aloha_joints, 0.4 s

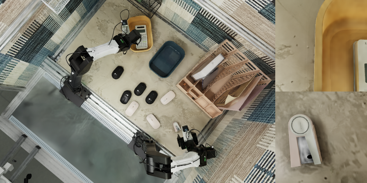R joints -50 89 59 -65 -26 -108, 207 -442 91, 27 33 -90, 82 -57 4, 70. L joints -17 121 88 -28 -31 -54, 502 245 68, 53 38 -76, 68 -72 11, 66. Camera 202 -97 1187, 3 5 -100, 62 -79 -2
[-0.295, 2.110, 1.531, -0.496, -0.544, -0.947, 0.71, -0.873, 1.547, 1.029, -1.132, -0.449, -1.880, 0.75]

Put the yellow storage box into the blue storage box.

[-0.295, 2.110, 1.531, -0.496, -0.544, -0.947, 0.69, -0.867, 1.569, 1.026, -1.205, -0.450, -1.975, 0.76]
